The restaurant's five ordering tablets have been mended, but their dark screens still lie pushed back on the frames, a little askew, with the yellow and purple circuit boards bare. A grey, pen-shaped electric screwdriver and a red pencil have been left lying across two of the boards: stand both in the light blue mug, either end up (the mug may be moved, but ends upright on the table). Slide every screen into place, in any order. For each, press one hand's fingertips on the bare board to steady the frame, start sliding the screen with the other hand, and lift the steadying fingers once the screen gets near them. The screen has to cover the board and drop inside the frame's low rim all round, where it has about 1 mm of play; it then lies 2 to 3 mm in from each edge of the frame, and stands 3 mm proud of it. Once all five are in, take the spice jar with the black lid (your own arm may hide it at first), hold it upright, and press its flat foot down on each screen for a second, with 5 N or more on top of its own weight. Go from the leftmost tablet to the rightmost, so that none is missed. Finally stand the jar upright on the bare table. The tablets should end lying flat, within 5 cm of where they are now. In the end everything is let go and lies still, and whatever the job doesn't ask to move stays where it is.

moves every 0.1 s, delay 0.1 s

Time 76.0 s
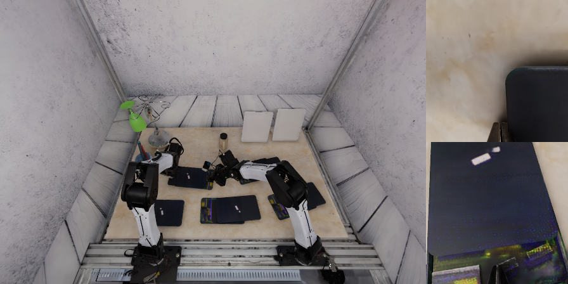C550 R493720371434574515523502597000 L433721380468592521592536483000

R493454515510500508500 L506498499501499504500
R496440516512500509500 L507498499502499505500
R498430516513500510500 L508498499502499506500
R503425513511499510500 L511499499502500509500
R495426511512498512500 L507500499501499507500
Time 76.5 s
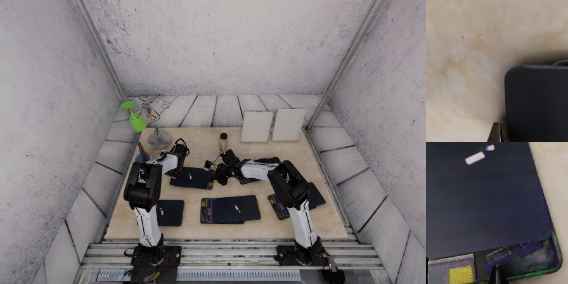C550 R496719372438577516526501597000 L437720379462589523589543483000

R494428507511497512500 L508502498500499508500
R490434506511496512500 L504502498500499506500
R492441503508496510500 L505501499500499506500
R493444502507497509500 L508500500500499504500
R491444503507497510500 L507501500500499503500
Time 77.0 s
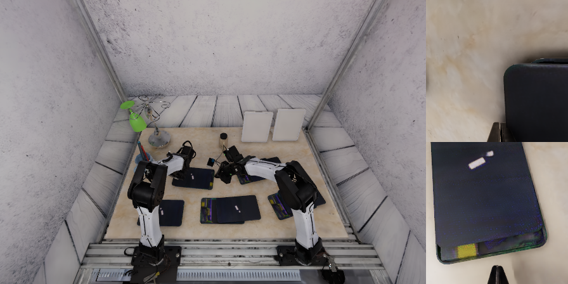C550 R501715371440579514527503596000 L440720378453585525585551484000

R488444506509497511500 L507500501
R485445509510497512500 L507500502
R484446510510497513500 L509500502
R483446512511497513500 L508501502
R481444513512497514500 L509501502
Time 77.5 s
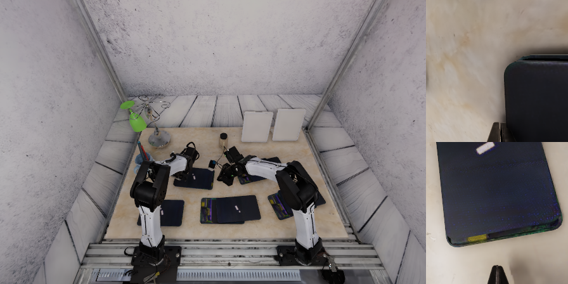C550 R504716367444583509527508596000 L442720378451583525583554485000

R480443515513497515500 L510500502
R479443516513497515500 L510500502
R479443516513497515500 L508501502
R479443516514497515500 L505501503
R480446514513497515500 L504501503
